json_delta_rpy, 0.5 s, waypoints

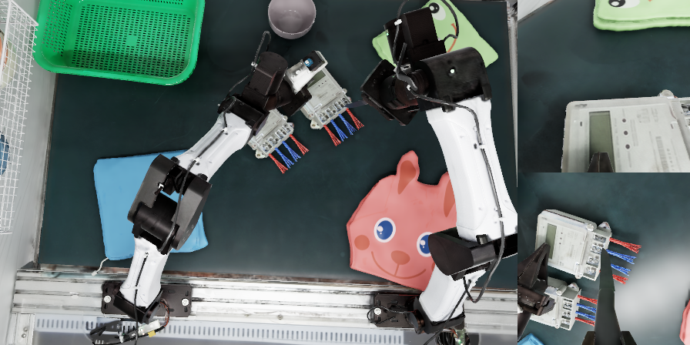R 423 -150 216, 18 12 -98, -55 -81 -20, 18. L 511 -40 64, 48 -67 -57, -82 -58 -1, 0. Camera 175 59 940, 13 1 -99, 4 -100 0

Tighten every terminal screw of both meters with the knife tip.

{"right": {"position": {"x": 3.1, "y": 5.8, "z": 16.4}, "rotation": {"roll": -16.5, "pitch": 0.5, "yaw": 69.3}, "grip": 0.00}, "left": {"position": {"x": -4.2, "y": 2.5, "z": -9.7}, "rotation": {"roll": 0.9, "pitch": 1.5, "yaw": -0.1}}}
